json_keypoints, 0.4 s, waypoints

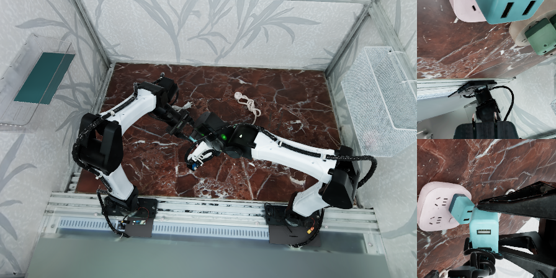R 215 44 206, 51 42 -75, 30 73 61, 67. L 248 80 156, -25 -72 -65, 74 -57 34, 40. Camera -173 9 922, 47 2 -88, 5 -100 1
{"right": {"points": [154.2, -6.5, 296.7, 201.6, 12.1, 179.7, 227.9, 75.9, 233.0]}, "left": {"points": [277.6, 165.4, 234.1, 270.2, 62.4, 166.1, 225.6, 96.8, 145.4]}}

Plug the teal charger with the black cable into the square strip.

{"right": {"points": [152.6, -7.3, 293.1, 203.1, 11.4, 177.1, 228.6, 75.5, 232.2]}, "left": {"points": [277.7, 165.4, 234.2, 255.5, 73.8, 159.2, 240.7, 85.3, 152.3]}}
